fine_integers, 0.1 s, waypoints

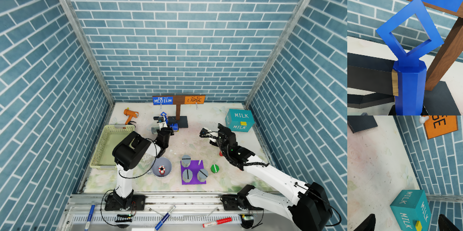R 328 -189 209, 91 0 -42, 39 -35 85, 72. L 449 101 109, 98 -6 -21, 0 -96 26, 23. Camera -128 61 883, 64 -1 -77, 0 -100 1
32847,-18908,20944,18244,12712,11705,7193,44920,10068,10893,22825,2397,18254,2289

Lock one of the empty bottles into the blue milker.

32834,-18891,20969,18177,12676,11741,7210,45842,11148,13338,21722,3467,19682,0
